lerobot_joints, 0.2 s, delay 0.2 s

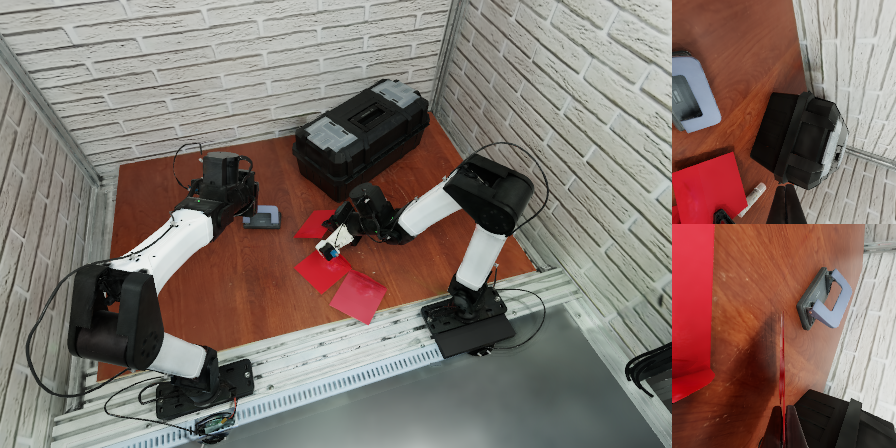R joints 37 93 30 30 -6 -94, 309 -54 70, 59 58 -55, 41 38 83, 2. L joints -28 79 55 -9 -1 -91, 373 109 211, 74 -38 -56, 50 -25 83, 0. Camera -274 96 877, 57 -17 -80, -29 -96 0
{"right_j1.pos": 36.6, "right_j2.pos": 92.5, "right_j3.pos": 29.6, "right_j4.pos": 29.5, "right_j5.pos": -6.3, "right_j6.pos": -93.9, "right_grip.pos": 2, "left_j1.pos": -27.9, "left_j2.pos": 79.4, "left_j3.pos": 54.9, "left_j4.pos": -9.2, "left_j5.pos": -1.1, "left_j6.pos": -90.5, "left_grip.pos": 0}

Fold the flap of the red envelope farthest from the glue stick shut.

{"right_j1.pos": 37.8, "right_j2.pos": 97.8, "right_j3.pos": 29.8, "right_j4.pos": 42.3, "right_j5.pos": -6.2, "right_j6.pos": -93.9, "right_grip.pos": 0, "left_j1.pos": -27.8, "left_j2.pos": 78.1, "left_j3.pos": 54.6, "left_j4.pos": -7.6, "left_j5.pos": -0.9, "left_j6.pos": -90.7, "left_grip.pos": 0}
